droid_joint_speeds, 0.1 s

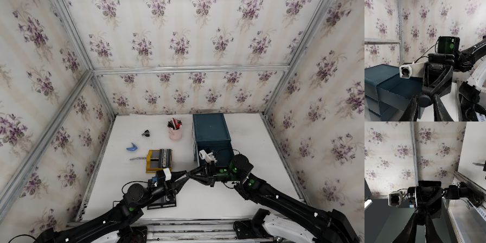R joints 40 59 32 25 -47 92, 154 -4 291, 3 100 0, -3 0 -100, 10. L joints -55 48 18 42 13 -6, 150 20 290, 37 -91 19, -93 -37 4, 19. Camera -114 34 904, 66 -2 -75, -5 -100 -2

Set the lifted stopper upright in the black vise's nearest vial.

[0.05, -0.02, -0.03, 0.01, 0.06, 0.01, 0.72, 0.00, -0.01, 0.00, -0.01, -0.01, 0.02, 0.86]
